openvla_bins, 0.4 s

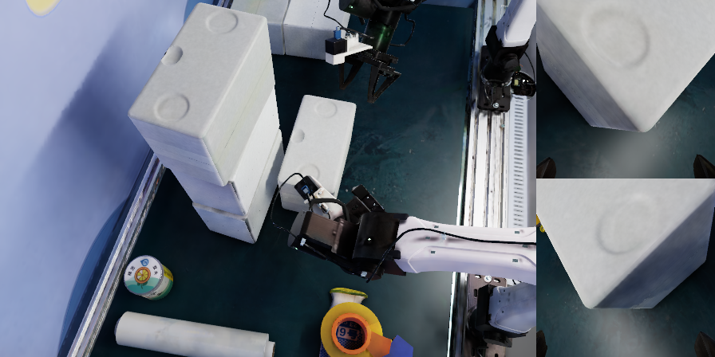R 198 -197 902, -28 89 36, -45 -45 78, 96. L 135 59 795, 1 -32 95, 73 -65 -23, 95. Camera 896, -10 -43 -90

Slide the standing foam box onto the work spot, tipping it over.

123 148 133 128 128 128 255 129 120 148 128 129 124 253
